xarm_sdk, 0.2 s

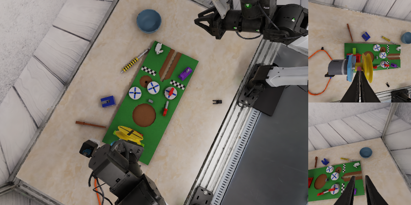R 344 -309 281, 83 -1 -55, -12 -98 -16, 24. L 381 169 271, 43 -19 -88, 1 -98 21, 0. Camera 318 72 845, 6 -12 -99, -89 -46 0
right.set_servo_cartesian([343.7, -309.3, 281.3, -164.2, -54.8, -19.8])
right.set_gripper_position(220)
left.set_servo_cartesian([380.7, 168.7, 270.7, 166.5, -25.1, 6.1])
left.set_gripper_position(0)

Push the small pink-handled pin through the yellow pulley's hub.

right.set_servo_cartesian([343.8, -309.3, 281.1, -164.2, -54.8, -19.8])
right.set_gripper_position(216)
left.set_servo_cartesian([378.1, 168.6, 265.4, 166.4, -25.3, 6.1])
